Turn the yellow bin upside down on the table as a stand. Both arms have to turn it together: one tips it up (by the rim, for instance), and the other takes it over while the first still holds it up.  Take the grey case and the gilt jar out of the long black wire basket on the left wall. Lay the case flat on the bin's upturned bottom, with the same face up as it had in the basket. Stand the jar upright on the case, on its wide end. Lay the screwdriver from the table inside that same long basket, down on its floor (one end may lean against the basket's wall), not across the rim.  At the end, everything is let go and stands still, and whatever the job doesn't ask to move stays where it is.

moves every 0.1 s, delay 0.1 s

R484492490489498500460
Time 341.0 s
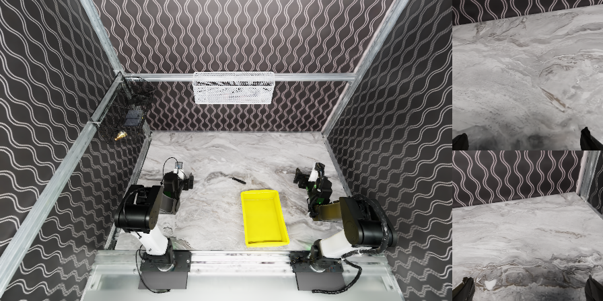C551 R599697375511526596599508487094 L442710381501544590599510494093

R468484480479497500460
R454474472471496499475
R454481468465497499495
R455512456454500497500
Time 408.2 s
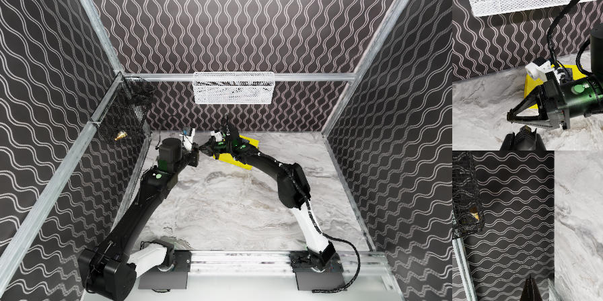C551 R465672391405527516527596493000 L468647375529540587595500469015

R500495501 L499508497497500501500
R501496502 L499506497
R501498502 L500502498
R501498502
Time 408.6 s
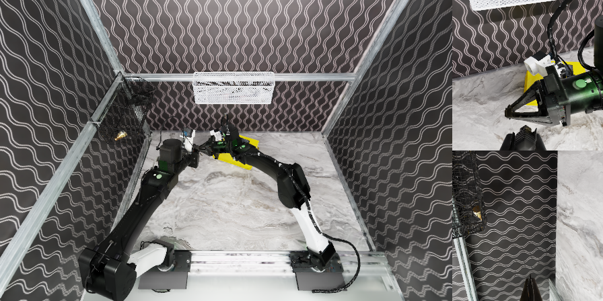C551 R465671391405526516526596494000 L468649374528542586595500469015

R501499501
hold
hold
L500498500
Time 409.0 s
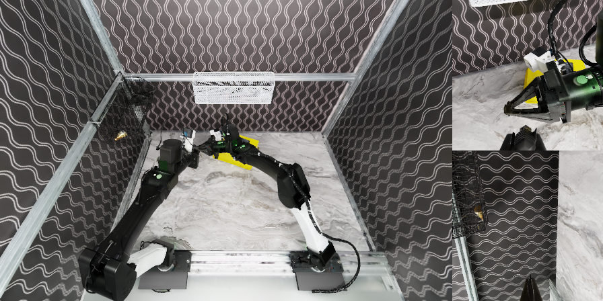C551 R465670391405526517525597495000 L468650374528543586595500469015

L500498500
L500497500
L500497500
L500497500
R524492496 L486493491502496499500
R547483491501501499500 L472488482503493499500
R567476482510501497500 L461470478505487499500
R577457482522502497500 L457457478505482499500
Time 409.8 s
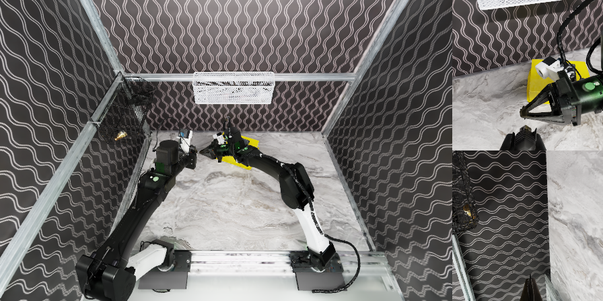C551 R471676388406531515530595490000 L464647371525541588596500472015

R577452477534501496540 L461444484504478499500
R571460472540500494540 L461433489504475499500
R570475470542500490529 L457431495503472500500
R569485472542502488506 L454438500500470500500
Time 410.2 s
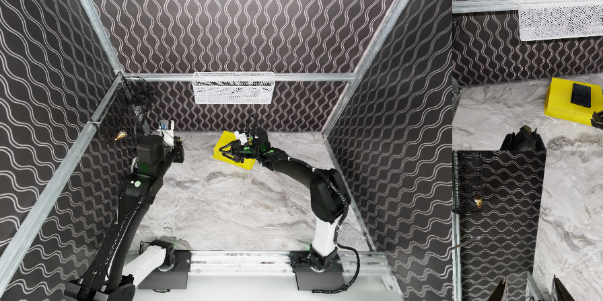C551 R496666380408531525535593513040 L453624366509531595600499491015

R572487476543503487500 L447455515496470500500
R573486477544504487500 L442466526494470500500
R573485476545503486500 L442482533493474500500
R572486474545503486500 L449493534492479500500
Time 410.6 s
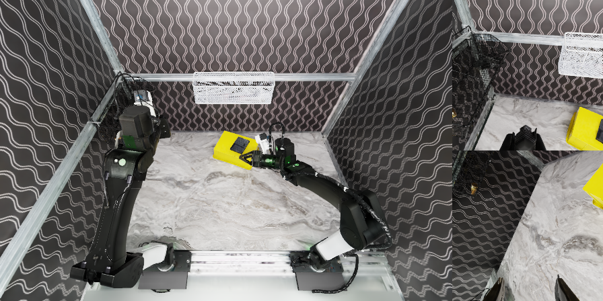C551 R520665371413530539547577544044 L438603373483528594598498519015

R563488476541502487500 L462500526493485500500
R554489476536501488500 L471500520495489500500
R538491480528499490500 L484502509496493500500
R527494483522498492500 L490502502498495500500
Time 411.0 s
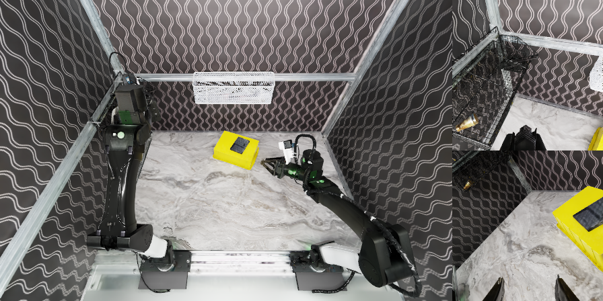C551 R543662364420522556559546566044 L427601384468533589594500533015

R513496488514497494500 L494503498498496500500
R505499491508497496500 L494502498499497499500
R501499493504497498500 L495501499
R501499493502498499500 L495501500
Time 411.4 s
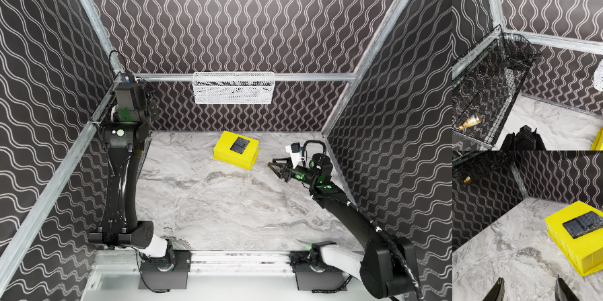C551 R546661362420520557560536572044 L426601383468534588594500534015

R501499494 L496501500
R501500494 L497501501
R501501495 L498502501
R501502497 L499501501
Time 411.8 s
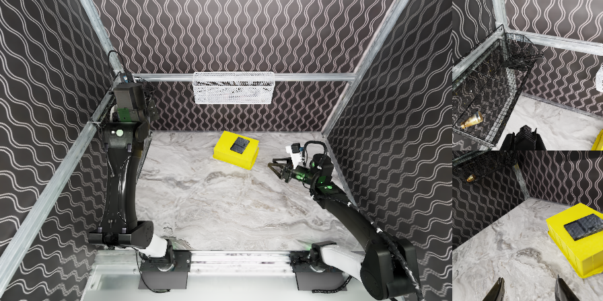C551 R546660361419519556559534573044 L426601383466534588593499536015

R501503498
R501503499
R500503499
hold
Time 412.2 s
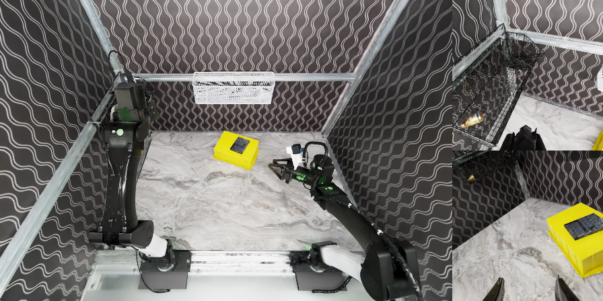C551 R546660361419519556559534573044 L425602383466535587593500536015

hold
hold
hold
hold
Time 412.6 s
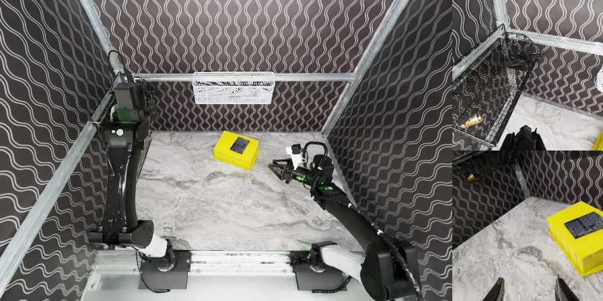C551 R547661361419520556559535573044 L425601383466534588593500536015

hold
L477497497499499505490
L454493494499498509490
L439495493497498511490
L443496496495501511490
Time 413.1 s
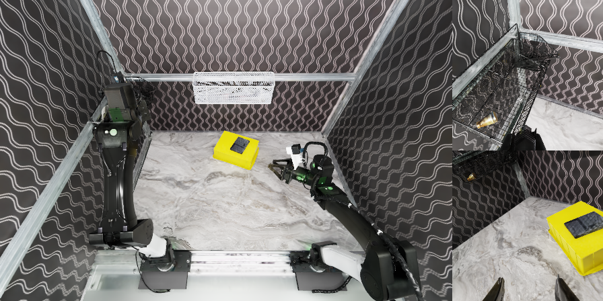C551 R547661361419520556559535573044 L414602382459535584591504542015

L456503504492504508490
L462512510489504505490
L468526512485504501490
L470534511483502498490
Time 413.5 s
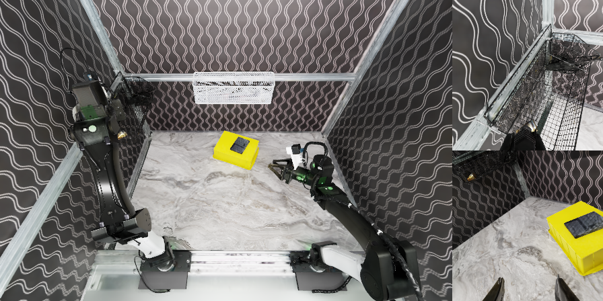C551 R547661361419520556559535573044 L393602382452538579587514547015

L474535509483501496490
L477534507483501496490
L486531505486502495490
L494530504488503495490
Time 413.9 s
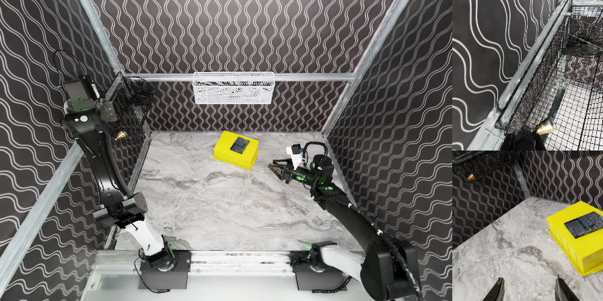C551 R547661361419520556559535573044 L383610385451549572586517547015

L501528503490504495490
L503523503493504495490
L501519504495504496490
L500520504496504496490
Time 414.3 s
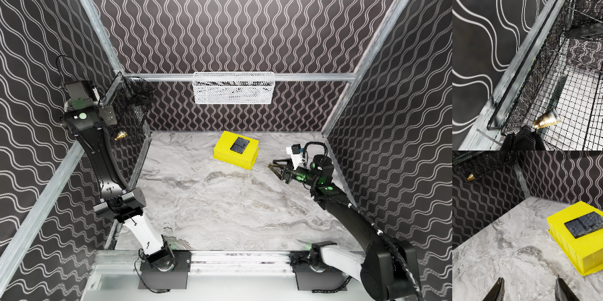C551 R547661361419520556559535573044 L382617385454557567587517545015

L500518505496503496490
L502513505497503497490
L506502506501503499490
L510501507502503499490
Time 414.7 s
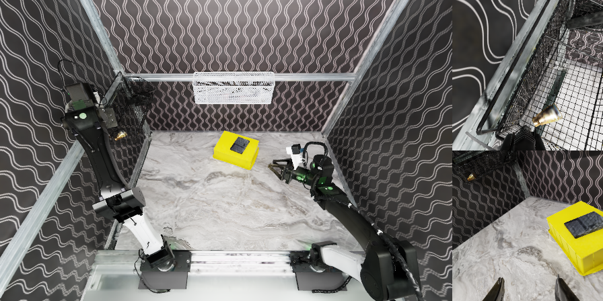C551 R547661361419520556559535573044 L381621386456561565588516544015

L513502510503503499490
L515499510504503499490
L516492508506502500490
L516487506507502500490
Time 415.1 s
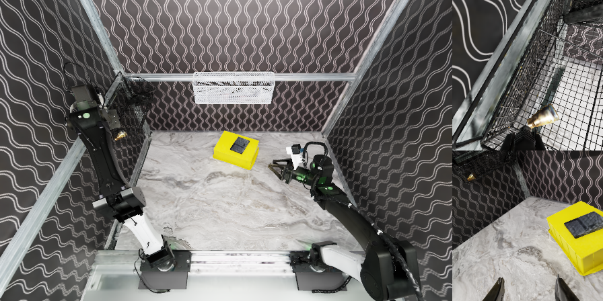C551 R547661361419520556559535573044 L382625389458563565589515543015

L513488504507501500490
L511488503506501500490
L508489501505501501490
L507489501505501501490
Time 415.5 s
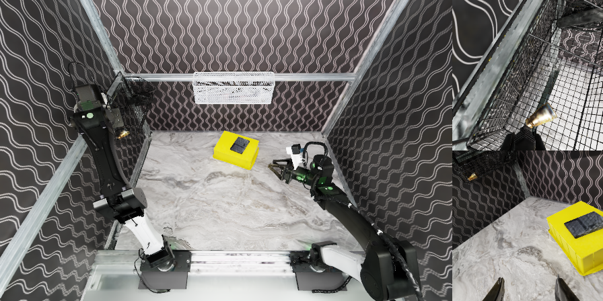C551 R547661361419520556559535573044 L384625390458562567589514543015

L506489500504501501490
L507489500504501501490
L507489499504501501490
L506489499504501501490
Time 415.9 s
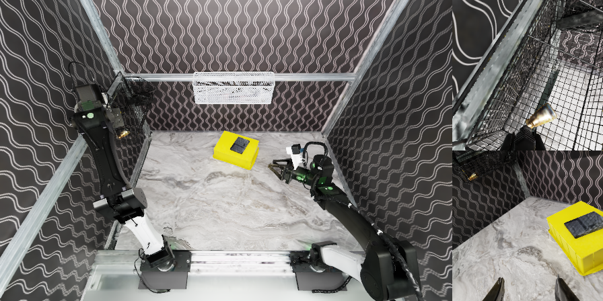C551 R547661361419520556559535573044 L385624390458561567589513543015

L504492499503501501490
L501497500
L500503502
L500506503
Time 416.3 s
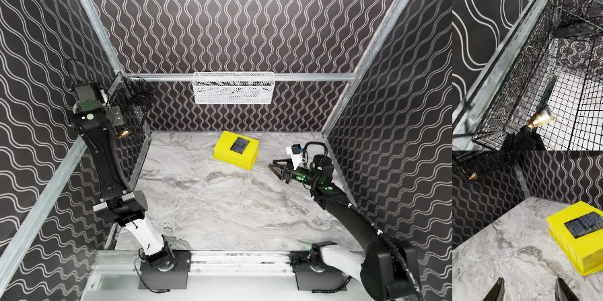C551 R547661361419520556559535573044 L386621389458558570589513543015

L500505502
L500505502
L500504502
L499504502
L499504502
L499503501
L499503501
L500503496502499498490
L501503491504498497490
L504501488506498496490
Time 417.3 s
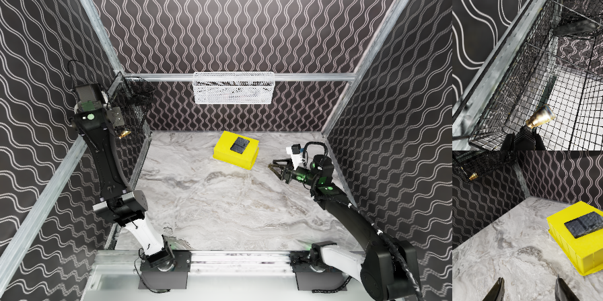C551 R547661361419520556559535573044 L386625390459560568589512543015

L508488485510498497490
L512488488509499498490
L513488492508499499490
L513488499506500500490
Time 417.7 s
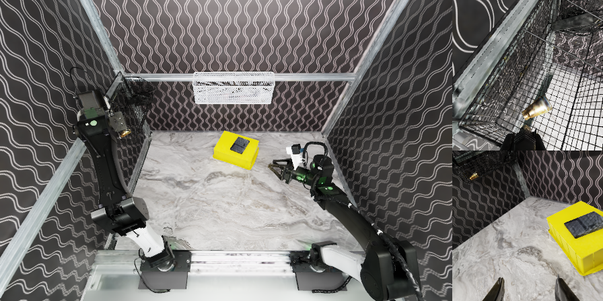C551 R547661361419520556559535573044 L388625387459558571589508545015

L513488504506500500490
L512489507505500501490
L509490508505499501490
L506491509504498501490
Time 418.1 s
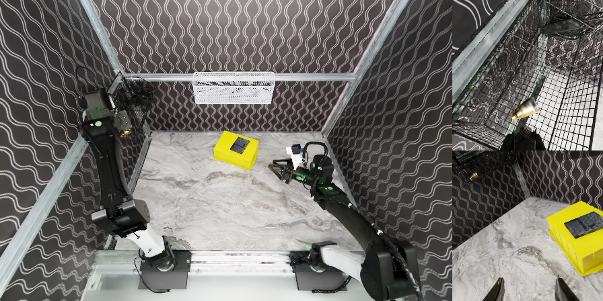C551 R547661361419520556559535573044 L394624389462556574590505543015

L504492511504498501490
L499493513503497501490
L496492514503497501490
L492491513503497501490
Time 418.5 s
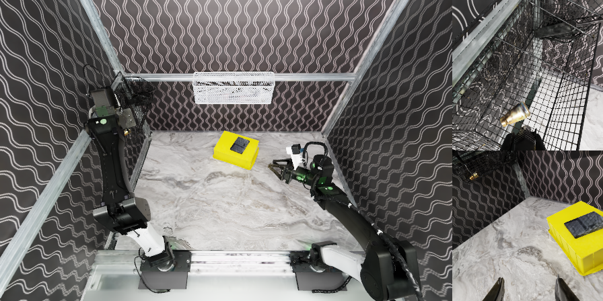C551 R547661361419520556559535573044 L395624393462555574590505543015

L490491511503498501490
L490493509502498501490
L491494508
L493495505
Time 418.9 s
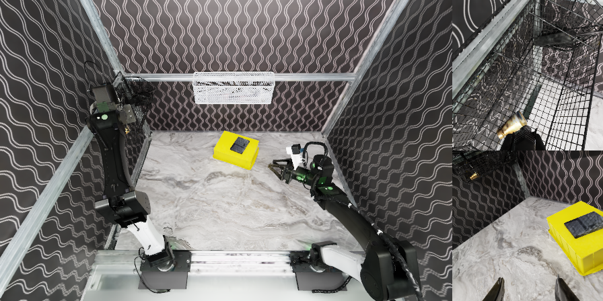C551 R547661361419520556559535573044 L393623398461554575590505543015

L494495502
L495496499
L496496497
L496498496
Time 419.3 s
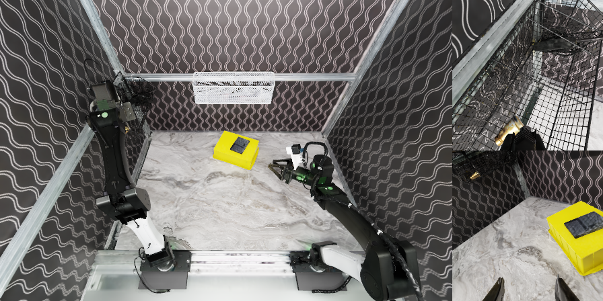C551 R547661361419520556559535573044 L393623400461553576590504543015

L496498496
L496498496
L496498496
L497498497
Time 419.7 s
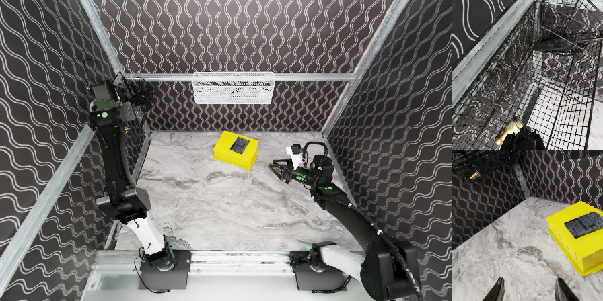C551 R547661361419520556559535573044 L393623400461553575590504543015

L497499498
L498500499
hold
hold
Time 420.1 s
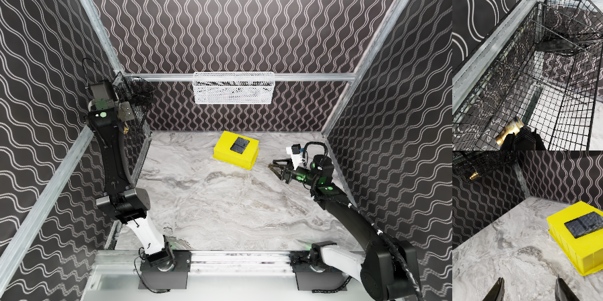C551 R547661361419520556559535573044 L392622399461553575590504544015

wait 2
L502491495505500503490
L505481490509500505490
L505473495514502507490
L505458503520505510490
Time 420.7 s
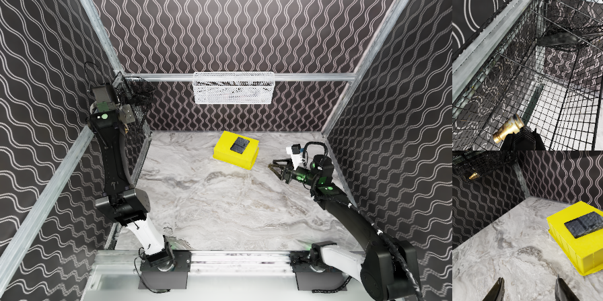C551 R547661361419520556559535573044 L392625398460553575589505544015

L500464526520509511490
L496477547518513511490
L493491562515516511490
L491503570512517510490
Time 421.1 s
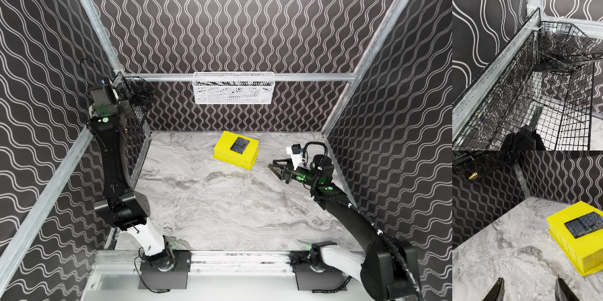C551 R547661361419520556559535573044 L391618405461538584592506540015

L493503568511517509490
L496495562512517509490
L500489547513514508490
L502492534511511507490
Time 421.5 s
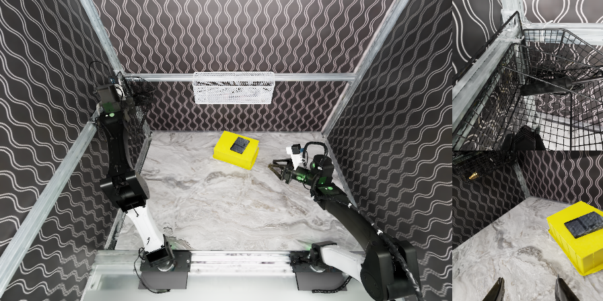C551 R547661361419520556559535573044 L386627426471532590596509528015

L504499522508508505490
L503499518507506504490
L503501514505504503490
L503504512504504502490
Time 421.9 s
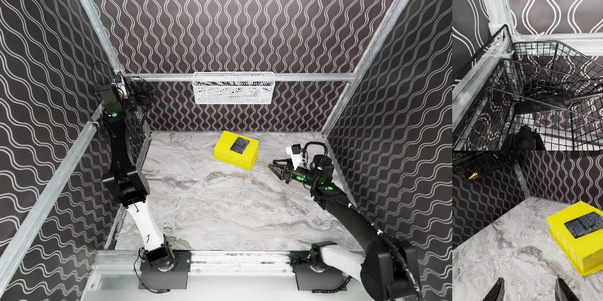C551 R547661361419520556559535573044 L386628433475526593597511523015

L504504509503503502490
L504502507502503501490
L505501506502503501490
L505501505502503501490
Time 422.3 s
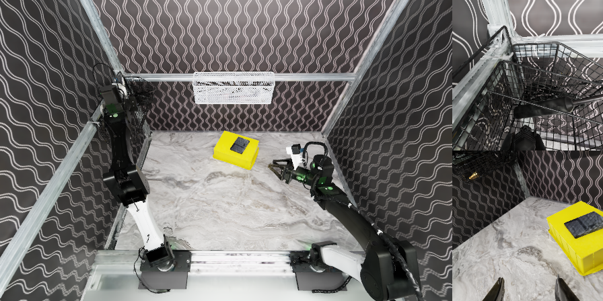C551 R547661361419520556559535573044 L385628434475525593597512523015

L505501505501503501490
L505501505501503501490
L504502505501503501490
L504501504
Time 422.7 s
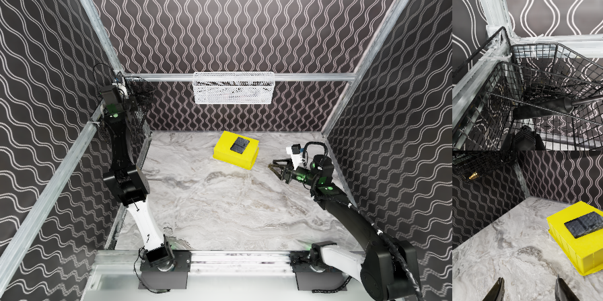C551 R547661361419520556559535573044 L386628434475524594597512522015

L503501502
L502501501
hold
hold
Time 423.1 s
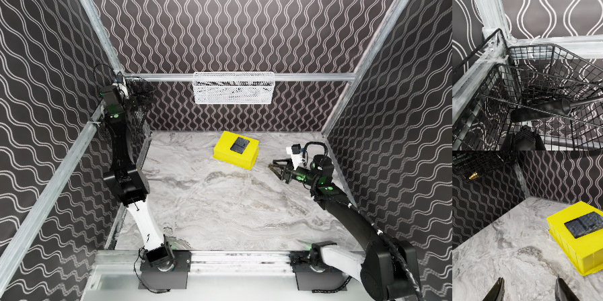C551 R547661361419520556559535573044 L386629435477523594597512521015

L501506493494499499508
L501511487488498497500
L502517482484497496500
L501523477480496495500
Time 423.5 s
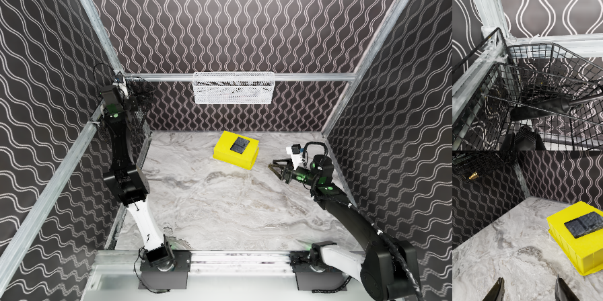C551 R547661361419520556559535573044 L387628434477527594597512520015

L500531477478496495500
L500537476477496494500
L499544477476496494500
L499550478475496493500
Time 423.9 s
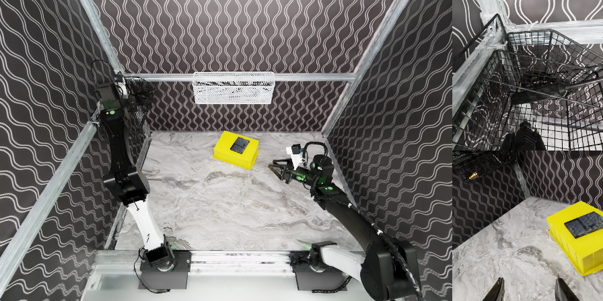C551 R547661361419520556559535573044 L388629429477537590597513520015

L499554479475496493500
L498557479475496493500
L498561480474496493500
L497560481475496493500
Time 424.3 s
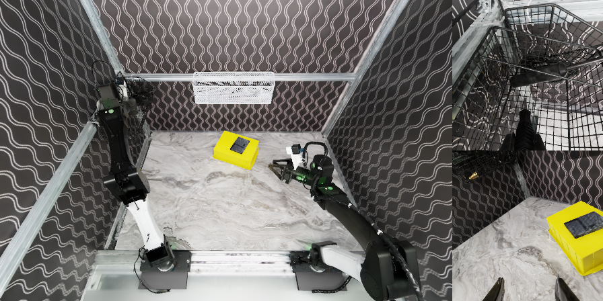C551 R547661361419520556559535573044 L388634426476546586597513520015

L497553482477496494500
L497544482480496495500
L498529483485497496500
L499521485488497497500
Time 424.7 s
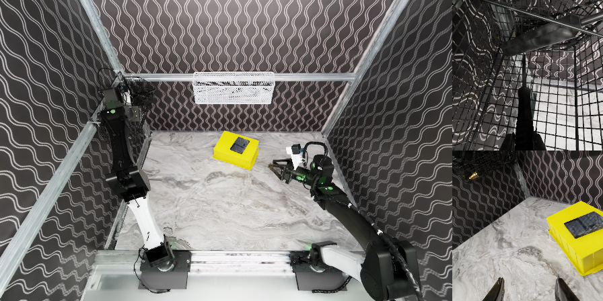C551 R547661361419520556559535573044 L387646424477560576597512520015

L499517486490497498500
L499514488491498498500
L499513489492498498500
L499512489493498498500
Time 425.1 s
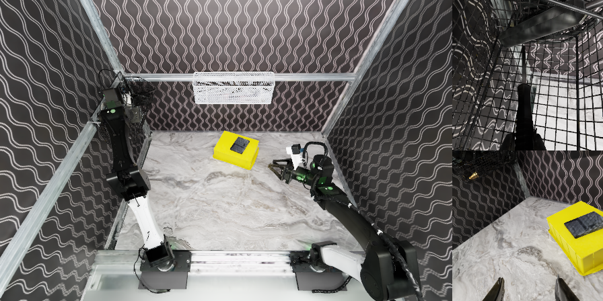C551 R547661361419520556559535573044 L387647423477562575597512520015

L499512490494498499500
L499510491495498499500
L499506492496499499500
L500496494
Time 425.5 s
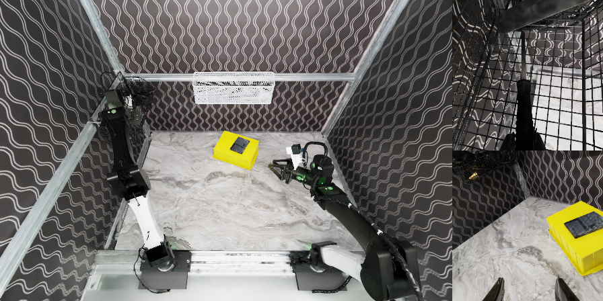C551 R547661361419520556559535573044 L387652422477568570597512520015

L500493497
L500491499
L500491499
L499491499
L500491499
L500491499
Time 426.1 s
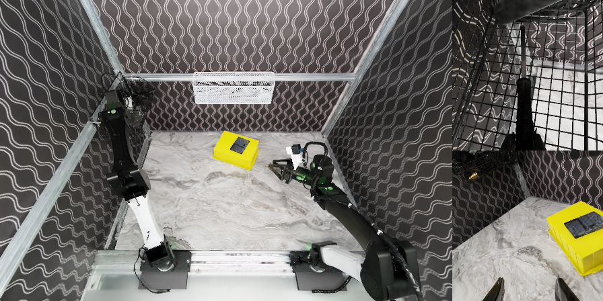C551 R547661361419520556559535573044 L387653421477569569597512520015

L500491500
L500492501
L500492502503500501500
L500492502
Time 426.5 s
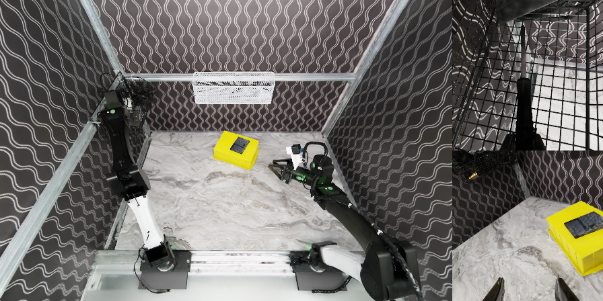C551 R547661361419520556559535573044 L387652420477569569597512521015

L500493503503500501515
L500495503502500501515
L500498504502500501510
L500500503
